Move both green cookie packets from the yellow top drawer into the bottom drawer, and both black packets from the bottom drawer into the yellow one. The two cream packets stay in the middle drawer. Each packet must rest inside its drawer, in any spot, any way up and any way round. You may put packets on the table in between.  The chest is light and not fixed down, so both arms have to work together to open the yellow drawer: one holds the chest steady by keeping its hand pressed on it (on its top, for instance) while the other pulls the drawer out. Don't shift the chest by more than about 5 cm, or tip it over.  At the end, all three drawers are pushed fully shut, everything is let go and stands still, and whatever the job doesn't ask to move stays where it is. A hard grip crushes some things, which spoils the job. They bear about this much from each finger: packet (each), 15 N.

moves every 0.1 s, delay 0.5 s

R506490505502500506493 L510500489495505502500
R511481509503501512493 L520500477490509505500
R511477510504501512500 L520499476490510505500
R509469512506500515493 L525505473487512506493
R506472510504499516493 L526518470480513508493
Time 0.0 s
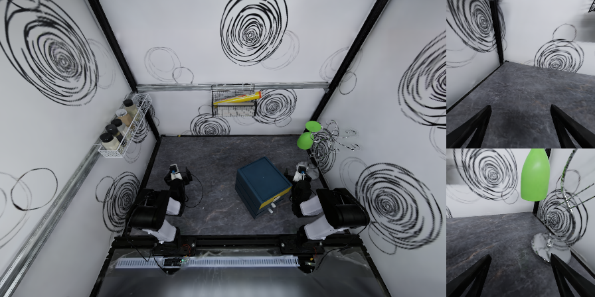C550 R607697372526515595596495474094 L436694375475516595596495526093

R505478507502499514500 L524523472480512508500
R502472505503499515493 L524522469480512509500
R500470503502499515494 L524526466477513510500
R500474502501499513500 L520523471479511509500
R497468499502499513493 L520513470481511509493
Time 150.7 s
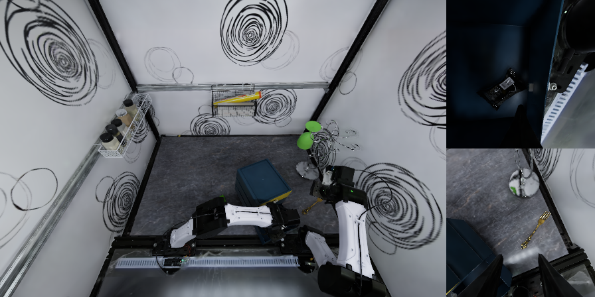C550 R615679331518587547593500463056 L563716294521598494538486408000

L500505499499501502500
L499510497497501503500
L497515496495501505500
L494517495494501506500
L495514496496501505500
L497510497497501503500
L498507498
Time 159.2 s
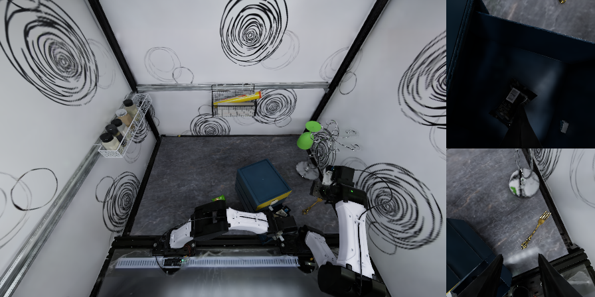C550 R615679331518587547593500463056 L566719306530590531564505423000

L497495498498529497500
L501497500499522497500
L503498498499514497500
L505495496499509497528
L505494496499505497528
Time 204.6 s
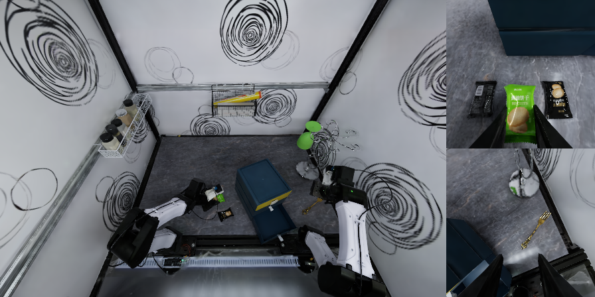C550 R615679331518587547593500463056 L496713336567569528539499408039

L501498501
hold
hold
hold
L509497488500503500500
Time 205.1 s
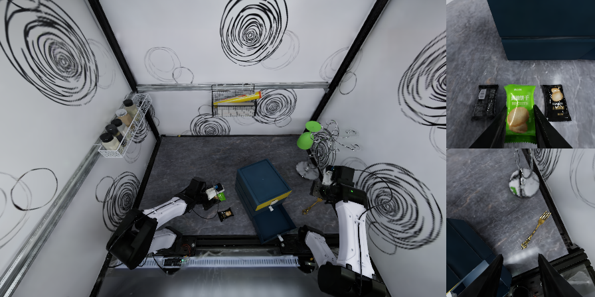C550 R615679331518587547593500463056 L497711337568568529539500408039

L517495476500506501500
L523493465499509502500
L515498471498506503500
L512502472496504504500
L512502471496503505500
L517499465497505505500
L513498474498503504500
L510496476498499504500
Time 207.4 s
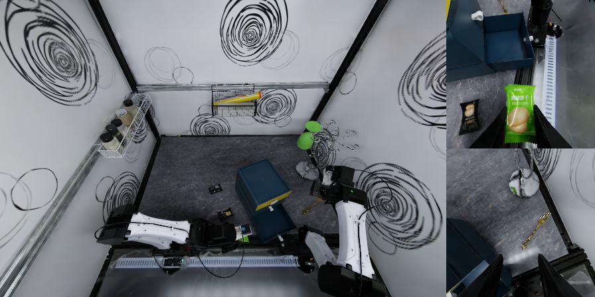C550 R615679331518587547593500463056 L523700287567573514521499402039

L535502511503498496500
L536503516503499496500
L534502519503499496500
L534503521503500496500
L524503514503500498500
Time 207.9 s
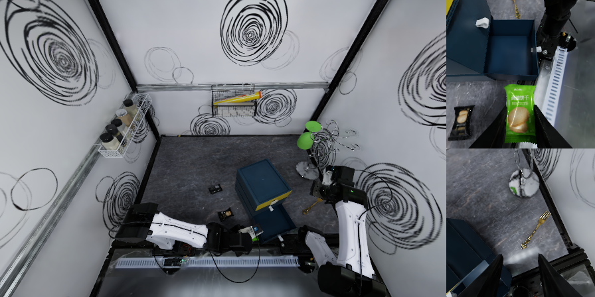C550 R615679331518587547593500463056 L535701288563574525536500407039

L520503512503501498500
L518504511
L518505512
L516507512
L513506510
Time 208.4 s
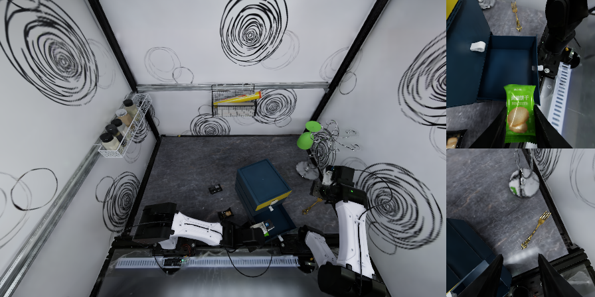C550 R615679331518587547593500463056 L548701293565570527539500408039

L512506510502500499500
L510507510
L510507510
L511507510
L509505509
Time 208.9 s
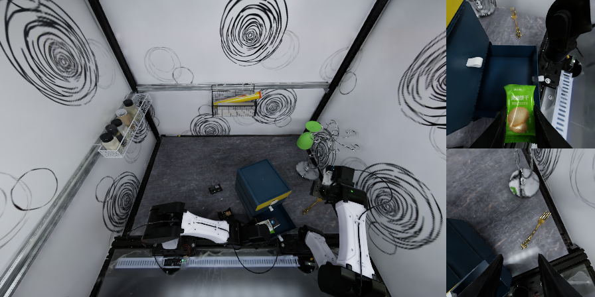C550 R615679331518587547593500463056 L554701295567569528538500407039

L506506507
L502507507
L502507506
L502508506
L501508507
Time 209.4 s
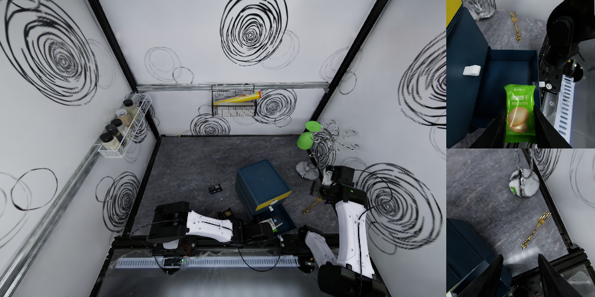C550 R615679331518587547593500463056 L557701296568568528538500407039

L501506506
L501503504
hold
hold
hold
hold
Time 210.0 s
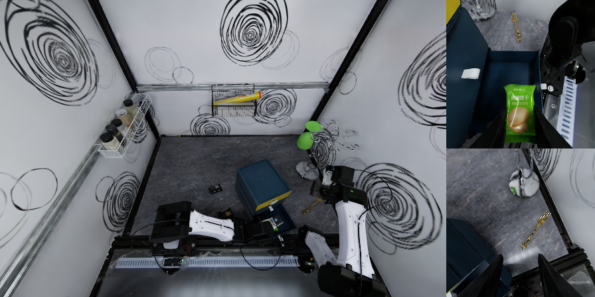C550 R615679331518587547593500463056 L558702298568568528538501408039

L506508506
L512515511
L517521516
L519522517
L522520514
L525517511
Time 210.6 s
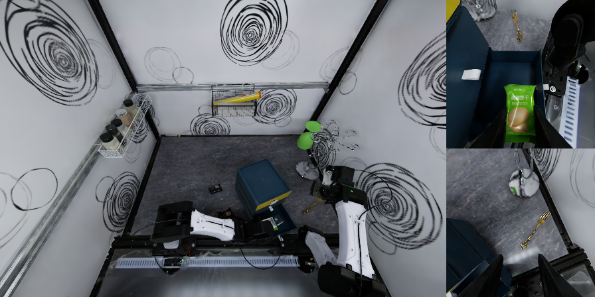C550 R615679331518587547593500463056 L558703298568568529538501407039

L526517509500502497500
L525518509
L521516508
L517513506
L512509503
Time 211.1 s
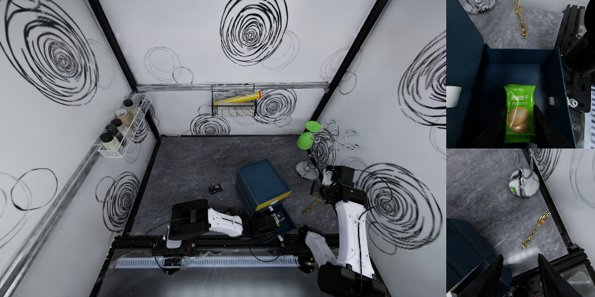C550 R615679331518587547593500463056 L565713305566569529539502408039

L509506502
L507506502
L506507502
L504506502
L502504501
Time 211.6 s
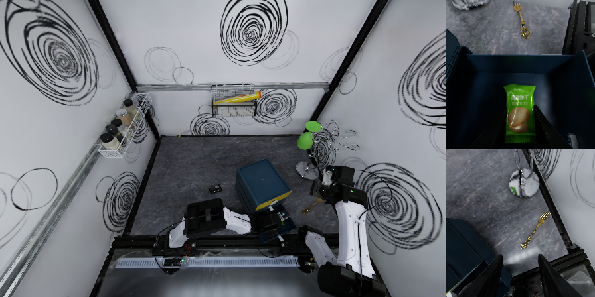C550 R615679331518587547593500463056 L573720308567568529538501408039

L500503500500500501514
L499504500500500501507
L499504500500500501509
L498505500
L495501498
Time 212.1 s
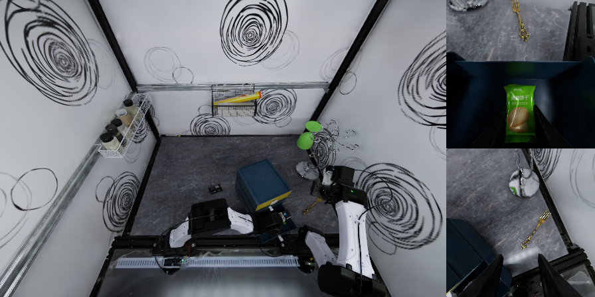C550 R615679331518587547593500463056 L576722309568567528538501407039

L492495497
L486488494
L479482491
L471472487
L469465486
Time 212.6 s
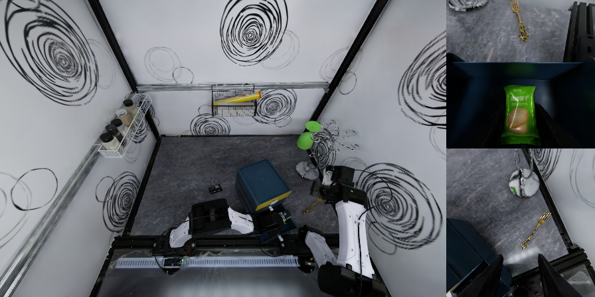C550 R615679331518587547593500463056 L576722309568567528537501407052

L467460483
L465462479
L461464477
L459466476499498503500
L468478483499498503500
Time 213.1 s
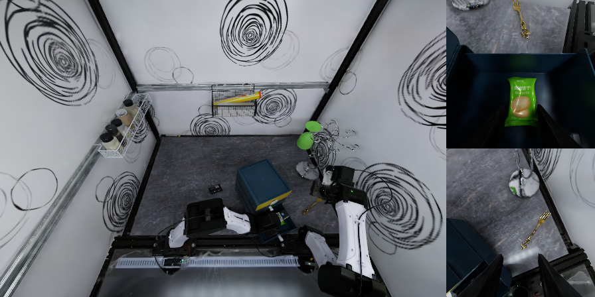C550 R615679331518587547593500463056 L571719308568568528537501407052

L477491491499497504500
L483504497500497505500
L484509499500497505500
L487506498500498504500
L488505498500498503500
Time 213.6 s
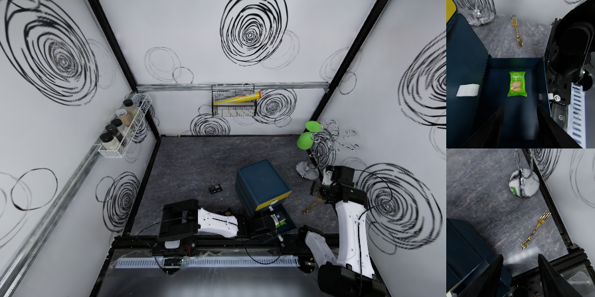C550 R615679331518587547593500463056 L562702301571565527536500407052

L490502497
L494498498
L498494499
L500495501
L501498501
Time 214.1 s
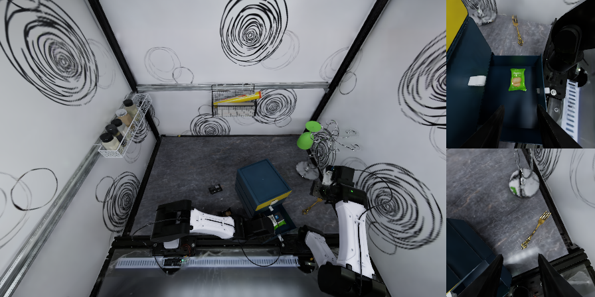C550 R615679331518587547593500463056 L559701300569567528537501407052

hold
hold
hold
L501486500499500501500
L502471500499500503500
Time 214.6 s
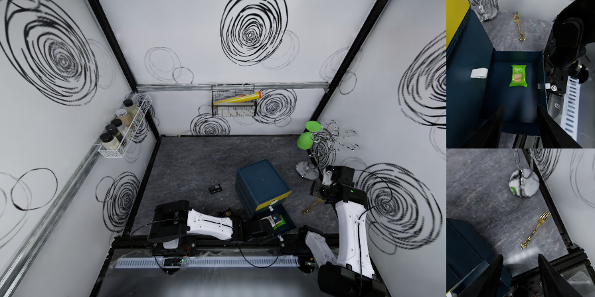C550 R615679331518587547593500463056 L557701299568568529538502408052

L504456501498500503500
L508444501498501502500
L504446500497501503500
L499455498497501506500
L496460498497501508500
L495461499496501508500
L496460499496501508500
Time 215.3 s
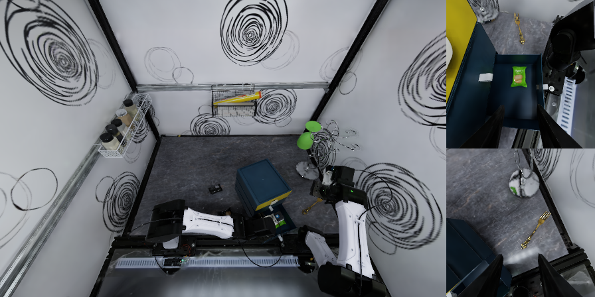C550 R615679331518587547593500463056 L558694300566569529539502408052

R487502493500495500500 L495465506496501509500
R473504486500490500500 L493472514496501510500
R464508480499487501500 L492481520496501512500
R464511476497487501500 L488494529496501513500
R470513475495489501500 L487501534497502512500
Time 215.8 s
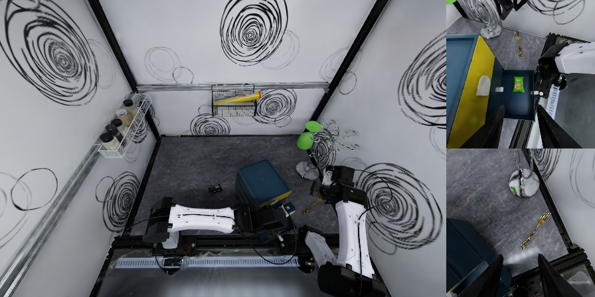C550 R615679331518587547593500463056 L560672299565570528538501408052

R474515477494490501500 L486507537497503510500
R478514478494491500500 L488509539497504509500
R481512480495491499500 L491509538497505507500
R483512481495491499500 L493507537498506505500
R486511482495492499500 L494507537498506504500
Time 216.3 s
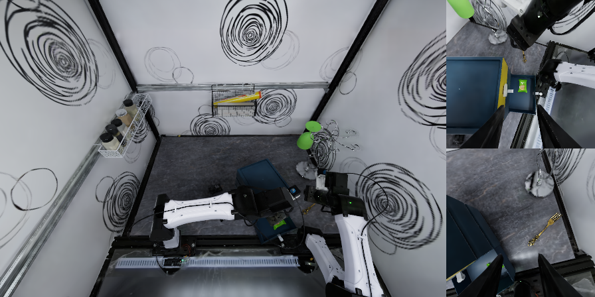C550 R603678327510584553598502480056 L559656307562574527541500409052

R488510483496492498500 L494506538498506503500
R489509485496493498500 L495505539497506503500
R490509486497493498500 L495505540497506503500
R491508487497494498500 L495505539497506503500
R492508487498494497500 L495506538497506503500
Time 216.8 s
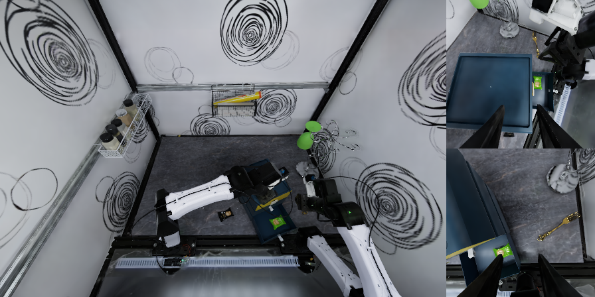C550 R593681320499586551600502500056 L552657325555579528543502410052

R491507487498493497500 L494512537497506503500
R491507487499493497500 L494518537497506503500
R496505491499498498500 L496518525497506503500
R495504492500498498500 L501524512497506502500
R493504493501498498500 L505527502498506500500
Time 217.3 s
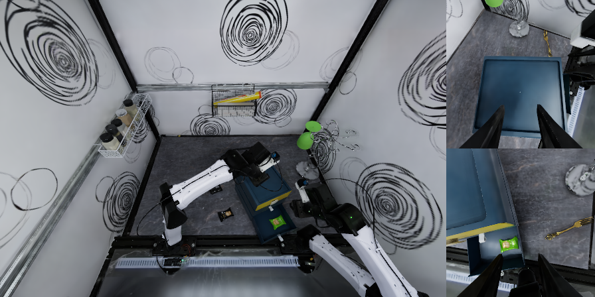C550 R586682316490587549599502517056 L547657343553580527543502410052

R485502493503496499500 L507525499498505499500
R480500495504497499500 L507517499499504498500
R479499501504502499500 L509499501501503495500
R480497506504506499500 L508497501501503495500
R481494509505508501500 L506498500500503496500
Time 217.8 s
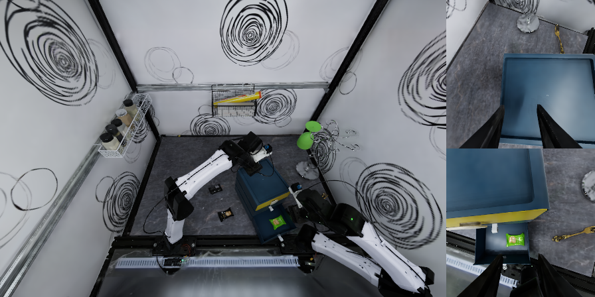C550 R579683311483587546595502531056 L543662355550583525542503409052

R482491509506507503500 L504498499500503496500
R482489508506506504500 L504499498500503497500
R485489508506505504500 L503499498500503497500
R488490508505505503500 L503500497499503498500
R493491507505504502500 L503502498499503498500
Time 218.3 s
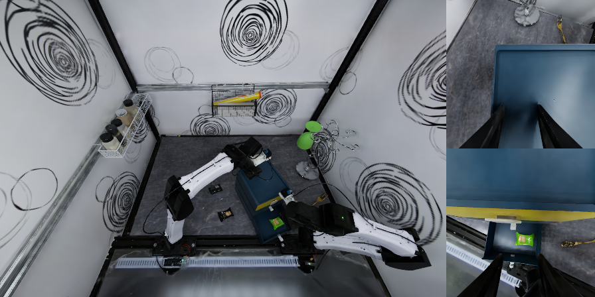C550 R570684308479587545591500542056 L544669355549584523541502409052

R496492506504503502500 L503505497499503498500
R498493505504502501500 L503508498499503498500
R499493505504502501500 L503511497499503499500
R499493505504502501500 L502511497498503500500
R499493505504502501500 L502511497498503500500
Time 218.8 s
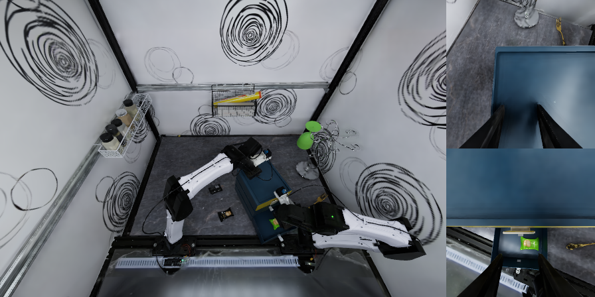C550 R564683309480586547592501539056 L544669355550583524541502409052

R499495504503502501500 L501511498497503501500
R500497503 L501511497497503501500
L501511497497503502500
L501511496497503502500
L501510496497503502500
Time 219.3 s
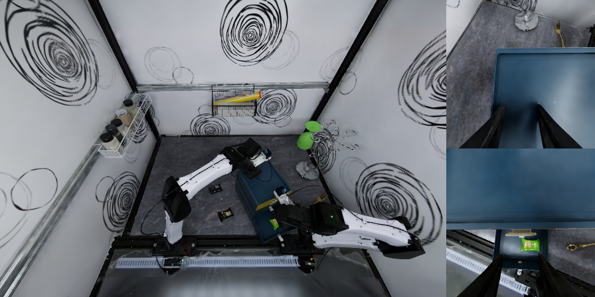C550 R564682309479585549593501538056 L545669355552581525540502409052

L501510497497502502500
L500510498497501502500
L500510499497501502500
L499509499498500502500
L499509499498500502500
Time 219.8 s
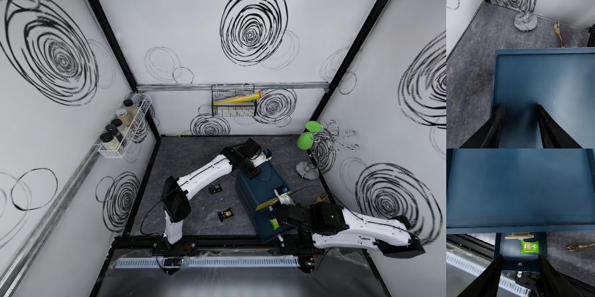C550 R564681310479583551593501536056 L545669355553581525539503408052

L499509499
L499509500
L499509500
L498508500
L498508500
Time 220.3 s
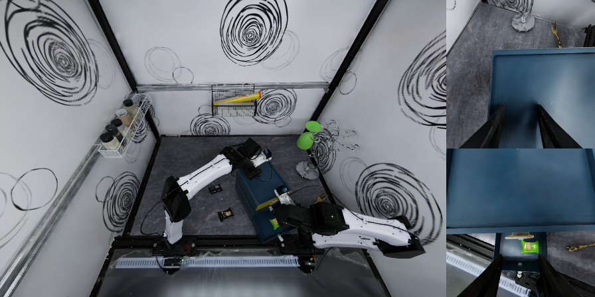C550 R564681310479583551593501536056 L545669355554581523538501407052

L498508500
L498508500
L499508500
L499508500
R496500507 L499509500
R493500515 L498510500
R491500518 L498511500
R489500517499496499500 L498511500
R488500512499494500500 L498511500499499503500
R488500510499494500500 L497511500499499503500
R491500505500495501500 L497511500499499503500
R493500502500495501500 L496511500499499503500
R494499501500497502491 L496511500498499503500
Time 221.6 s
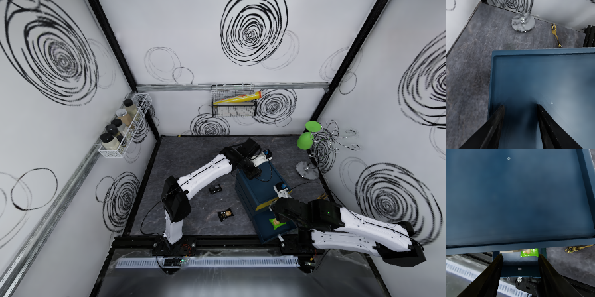C550 R563681315482583552595500532056 L546669355555581523538501407052

R495499501500498502491 L496511500498499504500
R496499501500499502492 L495511499498499504500
R497499501 L496511498498499504500
R498499501 L496511499498499504500
R499499501 L496511499498499504500
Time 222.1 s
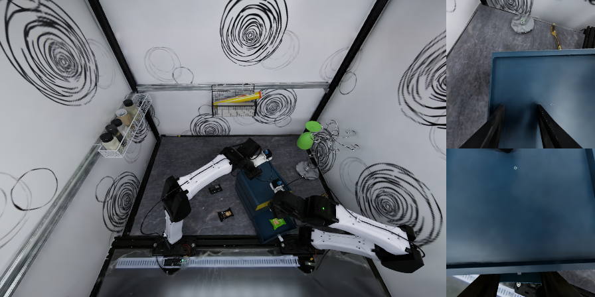C550 R561681318481584551593499536054 L546669355555580523537501407052

R499499501 L495511499498499504500
R499499501 L495511499498499504500
R499499501501500500491 L495511499498499504500
R499499501501500500491 L496511499498499504500
R498499501501500501482 L496511499498499504500
